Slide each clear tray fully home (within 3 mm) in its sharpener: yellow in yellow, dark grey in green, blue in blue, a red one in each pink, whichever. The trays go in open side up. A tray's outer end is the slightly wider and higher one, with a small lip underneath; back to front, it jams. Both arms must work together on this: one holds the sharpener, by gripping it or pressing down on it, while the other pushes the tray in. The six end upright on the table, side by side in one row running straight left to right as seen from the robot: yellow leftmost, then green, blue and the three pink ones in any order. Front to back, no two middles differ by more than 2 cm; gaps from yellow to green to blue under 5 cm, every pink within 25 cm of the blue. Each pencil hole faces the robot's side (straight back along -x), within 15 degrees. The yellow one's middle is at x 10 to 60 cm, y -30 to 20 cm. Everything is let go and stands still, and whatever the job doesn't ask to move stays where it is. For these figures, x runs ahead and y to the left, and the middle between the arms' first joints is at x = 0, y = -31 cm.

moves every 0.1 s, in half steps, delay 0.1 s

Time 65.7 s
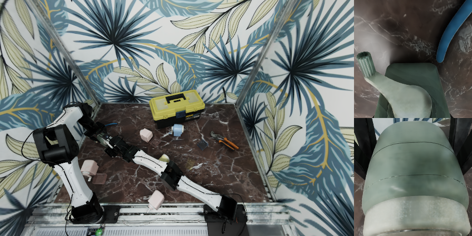C551 R390699352423544546551500586072 L384687356520598492549497587055

R500494500 L523514480488502490490
R499492502 L523514480488502490490
R499492502 L523514480488502490490
R500494500 L523514480488502490490
R500494500 L523514480488502490490
R500492500 L523514480488502490490
R499492502 L523514480488502490490
R499492502 L523514480488502490490
R500492500 L523514480488502490490
R500494500 L523514480488502490490
R500492500 L523514480488502490490
R499492502 L523514480488502490490
R499490502 L523514480488502490490
R500492500 L523514480488502490490
R498492499 L523514480488502490490
R498490499 L523514480488502490490
R499490502 L523514480488502490490
R499490502 L523514480488502490490
R499492502 L523514480488502490490
R498490499 L523514480488502490490
R498490499 L523514480488502490490
R499490502 L523514480488502490490
R499492502 L523514480488502490490
R499490502 L523514480488502490490
R498490499 L523514480488502490490
R500490500 L523514480488502490490
R500492500 L523514480488502490490
R499490502 L523514480488502490490
R499490502 L523514480488502490490
R500490500 L523514480488502490490
R498492499 L523514480488502490490
R500490500 L523514480488502490490
R499490502 L523514480488502490490
R499490502 L523514480488502490490
R500492500 L523514480488502490490
R498490499 L521514479488502490490
R498490499 L523514480488502490490
R499490502 L523514480488502490490
R499490502 L523514480488502490490
R499490502 L523514480488502490490
R498492499 L523514480488502490490
R500490500 L516514482488502490490
R500490500 L510512486488502490490
R499490502 L507514490488502490490
R499492502 L502512492488502490490
R499490502 L503512490490500491490
R498490499 L503512490490500491490
R498490499 L503514490492500491490
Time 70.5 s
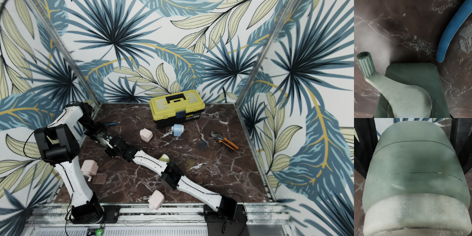C551 R390699352423544546551500586072 L384687356521597490549499587055

R499490502 L503512490492500491490
R499490502 L503512490492500491490
R499490502 L505514491492500491490
R498490499 L505514491492500491490
R498490501 L505514491492500491490
R499490502 L505514491492500491490
R499490502 L505512491492500491490
R498490499 L505514491492500491490
R498490499 L505514491492500491490
R498490501 L503514490494500492490
R499490502 L503512490494500492490
R499490502 L505514491494500492490
R498490499 L505514491492500491490
R498490499 L505514491492500491490
R499490502 L505514491494500492490
R499490502 L505514491494500492490
R499490502 L505514491494500492490
R498490499 L505514491493500494490
R498490501 L505514491494500492490
R499490502 L505514491494500492490
R499490502 L503514490493500494490
R498490501 L505514491493500494490
R498490499 L503514490493500494490
R498492501 L503514490494500492490
R495490503 L503514490493500494490
R494492505 L503514490493500494490
R495494503 L505514491493500494490
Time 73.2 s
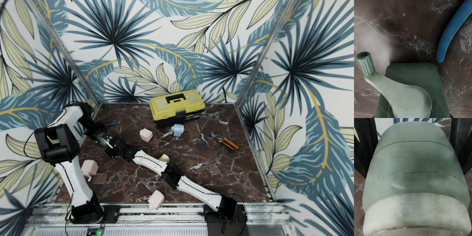C551 R390698352423544546551500586072 L384687356522597489550499587055

R498500499 L503514490493500494490
R503508497498500493500 L503514490493500494490
R510508495496500493500 L503514490493500494490
R517506491496500493500 L503514490493500494490
R522500488 L503514490493500494490
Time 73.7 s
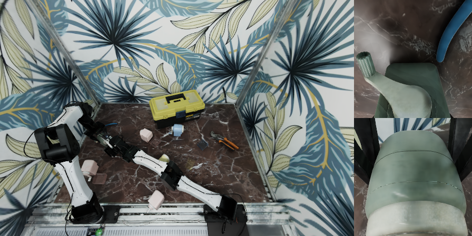C551 R390698352423544546551500586072 L384687356522597489550499587055

R527490485 L503514490493500494490
R535488481 L503514490493500494490
R540488477 L503514490493500494490
R545488474 L503514490492500493490
R547488474 L503514490494500492490
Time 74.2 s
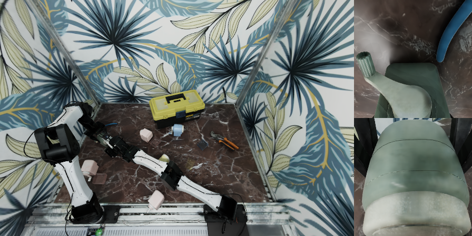C551 R391699352423545545551500586072 L384687356522597489550499587055

R547488474 L503514490493500494490
R547488474 L503512490493500494490
R547488474 L503514490493500494490
R545488474 L503514490493500494490
R545488474 L503514490493500494490
R545490474 L503514490493500494490
R545488474 L503514490493500494490
R547490474 L503514490493500494490
R545490474 L503514490493500494490
R545490474 L503514490493500494490
R545490474 L503514490493500494490
R545490474 L503514490493500494490
R545490474 L503514490493500494490
R545490474 L503514490493500494490
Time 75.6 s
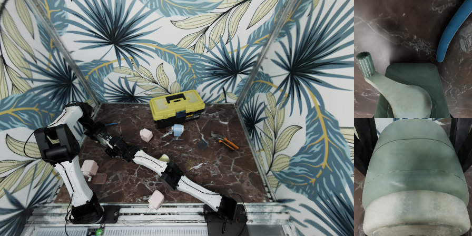C551 R391699352423546545551500586072 L384687356522597489550499587055

R545490474 L503514490493500494490
R545490474 L503514490493500494490
R545490474 L503514490493500494490
R545490476 L503514490493500494490
R545490476 L503514490493500494490
R545490474 L503514490493500494490
R545490474 L503514490493500494490
R545490476 L503514490493500494490
R545490474 L503514490493500494490
R545490476 L503514490493500494490
R545492474 L503514490493500494490
R545490476 L503514490493500494490
R497490503 L503514490493500494490
R495490503 L503514490493500494490
R493490504 L503514490493500494490
R491500503 L503514490493500494490
R498526499496500493500 L503514490493500494490
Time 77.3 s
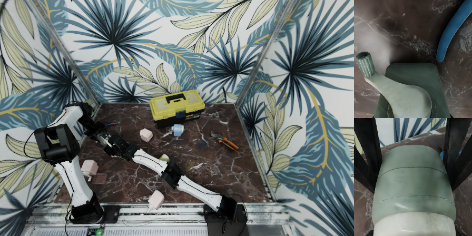C551 R390691352422541547551500586072 L384687356522597489550499587055

R509586490488500478500 L503514490493500494490
R517658486481498465500 L503514490493500494490
R515710484475498457500 L503514490493500494490
R515722484476498455500 L503514490493498494490
R515716484477498458500 L503514490493498494490
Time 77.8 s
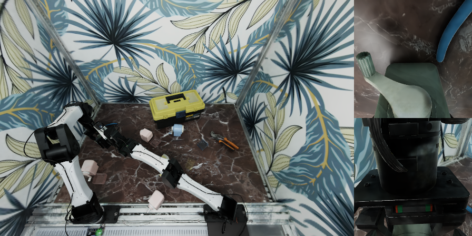C551 R388670354418529549552500586072 L384687356522597489550499587055

R515716484477498458500 L503514490493498494490
R515716484477498458500 L503514490493500494490
R515706484478498460500 L503514490493500494490
R515684484479498465500 L503514490493498494490
R515664486482498468500 L503514490493498494490
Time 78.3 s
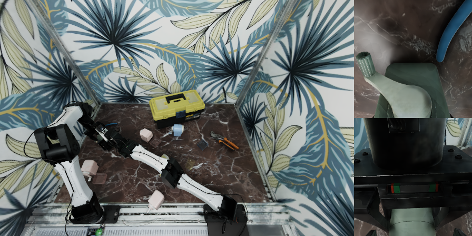C551 R389678354420535548552500586072 L384687356522597489550499587055

R512646487483498472500 L503514490493498494490
R517626484483498472500 L503514490493500494490
R520606483483498472500 L503514490493498494490
R522586483485498475500 L503514490493498494490
R522570483488500478500 L503514490493498494490
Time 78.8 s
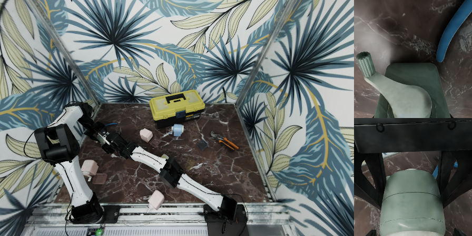C551 R390689353423544546552500586072 L384687356522597489550499587055

R524564484489500480500 L503514490493498494490
R524552484489500482500 L503514490493498494490
R521516485495500494500 L503514490493500494490
R516486488503500505500 L503514490493500494490
R515492490503500505500 L503514490493500494490
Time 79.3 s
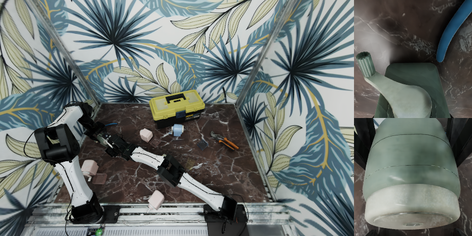C551 R394698350428553544551500586072 L384687356522597489550499587055

R513484491505500510500 L503514490493498494490
R514486489505500512500 L503514490493498494490
R516488488505498510500 L503514490493498494490
R511484493504500507500 L503514490493498494490
R506486493 L503514490493498494490
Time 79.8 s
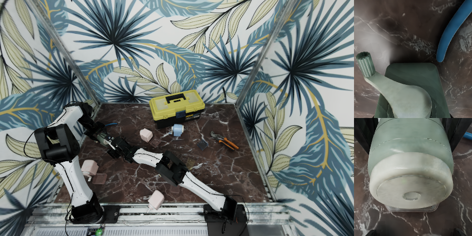C551 R396699349425549545551500586072 L384687356522597489550499587055

R506488493 L503514490493500494490
R509492492 L503514490493500494490
R511498493 L503514490493498494490
R509498492 L503514490493498494490
R506500493 L503514490493498494490
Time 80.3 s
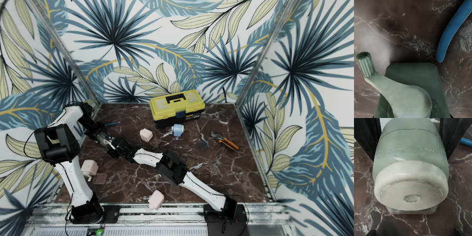C551 R396697349424546546552500586072 L384687356522597489550499587055

R504504495 L503514490493498494490
R501506496 L503514490493498494490
R501506498 L503514490493500494490
R501506498 L503514490493500494490
R501506498 L503514490493498494490
R501506498 L503514490493498494490
R501506498 L503514490493498494490
R501506498 L503514490493500494490
R501506498 L503514490493498494490
R501506498 L503514490493498494490
R501506498 L503514490493498494490
R501506498 L503514490493498494490
R501506498 L503514490493500494490
R501506498 L503514490493500494490
R501506498 L503514490493498494490
R501504498 L503514490493498494490
R501504498 L503514490493498494490
R500504500 L503514490493498494490
L503514490493498494490
R500502500500500500478 L503514490493498494490
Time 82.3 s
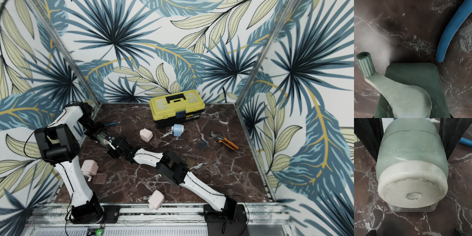C551 R397696348424547546551500586072 L384687356522597489550499587055

R500502500500500500478 L503514490493498494490
R500502500500500500488 L503514490493500494490
L503514490493498494490
L503514490493498494490
L503514490493498494490
R500502500501500502474 L503514490493500494490
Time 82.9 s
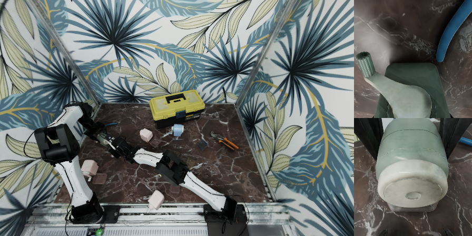C551 R397696348424547545551500586051 L384687356522597489550499587055

R500500500503500505474 L503514490493500494490
R498498501504500507471 L505514489493498494490
R495492503505500510484 L508514488493498494490
R485484508507500512491 L511514484493498494490
R480486511506500514500 L515514484493498494490
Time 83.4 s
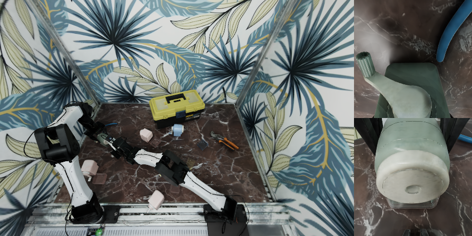C551 R397697348424545546551500586010 L384687356522597489550498587055

R476490512505500510500 L516514482492500493490
R475498513504500507500 L518514482492500493490
R478512512 L518514482490500493490
R488528507 L518514480490500493490
R488528507 L521514479490500491490
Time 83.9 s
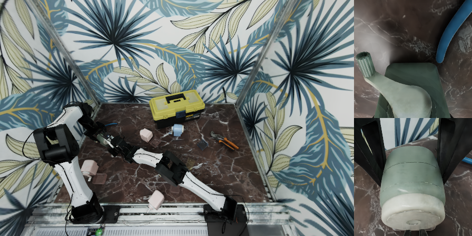C551 R393692350421540547552500586009 L383687356520597491550498587055

R483524508 L523514478488500490490
R485516508 L523514480488500490490
R490510505 L523514480488500490490
R494506505 L523514480488500490490
R494504505 L523514480488500490490
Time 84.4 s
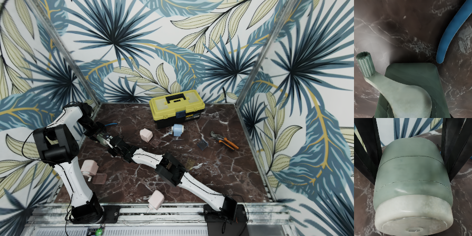C551 R391695351422541547552500586009 L383687356520598491549498587055

R494504505 L523514480488500490490
R494504505 L523514480488500490490
R494504505 L523514480488500490490
R495504503 L523514480488500490490
R494504505 L523514480488500490490
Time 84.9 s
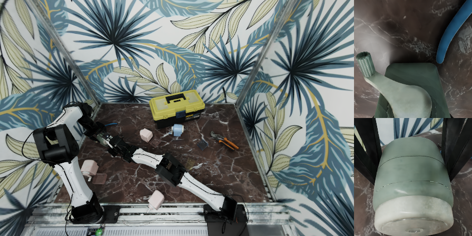C551 R391695351422542547552500586009 L383687356520598491549498587055

R495504503 L523514480488500490490
R494504505 L523514480488500490490
R512504493 L523514480488500490490
R528504483 L523512480488500490490
R542480483504494493540 L523514480488500490490
R540430491508490486540 L523514480488500490490
R548412493509482476533 L523500478486500490490
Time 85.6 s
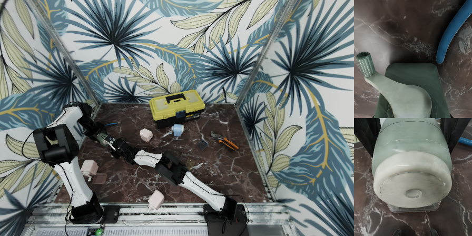C551 R396698349423544546551499586037 L383687356520598491549498587055

R557400496511478470513 L524488474486500490490
R553416497510478472507 L524484474484500489490
R561426499509478471500 L520474475486500490490
R571446498507478469500 L512466481490500493490
R573466493503478468500 L506462485493500496490
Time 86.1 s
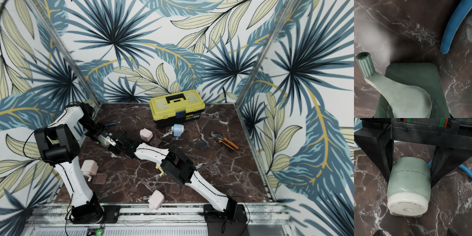C551 R403681347425551542542487590060 L386687354523596487550500587055

R578458492505474468500 L507452490497510497490
R581448488507472469500 L510442495502520499490
R568456489505474475500 L509444498504520499490
R575458487505472475500 L512442489504530501490
R582464483504468472500 L512438481503538503490
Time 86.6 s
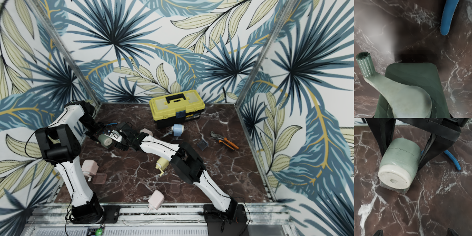C551 R415673347430561536528477593060 L388683352524595482556501583055

R594474478503464468500 L514436479507544504490
R600470480503460468500 L514432481509548505490
R599474475503456470500 L511432483511548505490
R598480471503454470500 L510430480513548506490
R598490464500452471500 L510432480513546506490
